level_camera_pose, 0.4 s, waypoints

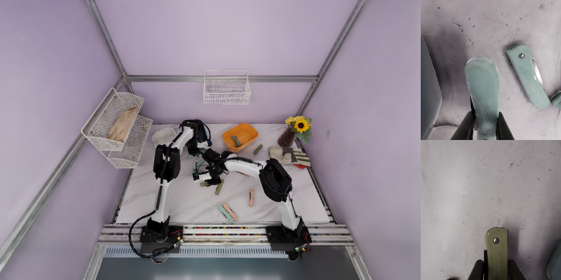R -19 844 368, -39 91 -13, -26 2 96, 23. L -107 831 559, 0 100 1, 24 1 -97, 23. Camera 885, 0 78 63, 100 0 0
R495711342461591487474502596023 L473708390500600501524501403023

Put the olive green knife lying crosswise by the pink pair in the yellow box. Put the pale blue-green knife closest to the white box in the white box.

R496706342461591488474502597000 L473707388499600499525499403000
